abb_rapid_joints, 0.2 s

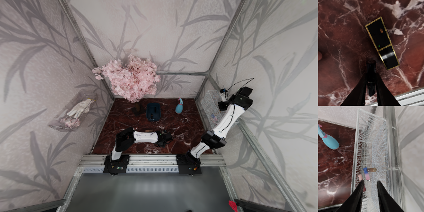R joints -42 100 134 -87 -13 -45, 303 -533 381, 58 -25 -78, 1 -95 31, 31. L joints -73 117 78 -43 -9 -47, 139 -72 16, 18 -9 -98, -44 -90 0, 19. Camera -131 -36 899, 64 -2 -77, -1 -100 2
T_ROB_R: MoveAbsJ [-42.4,100.0,134.1,-87.1,-12.5,-45.3], vmax, fine, tool0;
T_ROB_R: g_MoveTo 31.4;
T_ROB_L: MoveAbsJ [-72.9,116.5,78.2,-43.3,-8.7,-46.9], vmax, fine, tool0;
T_ROB_L: g_MoveTo 19.3;

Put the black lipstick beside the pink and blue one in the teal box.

T_ROB_R: MoveAbsJ [-42.1,94.6,133.1,-89.0,-13.3,-46.9], vmax, fine, tool0;
T_ROB_R: g_MoveTo 31.6;
T_ROB_L: g_MoveTo 11.1;
